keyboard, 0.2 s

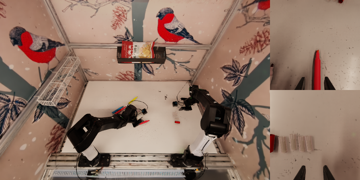R 377 791 460, -27 95 11, -10 -15 98, 27. L 58 803 365, 67 68 29, 37 2 -93, 28. Camera 874, 1 77 64, 100 -1 0

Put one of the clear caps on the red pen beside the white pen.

R> f6 s1 x1 L> f5 x1
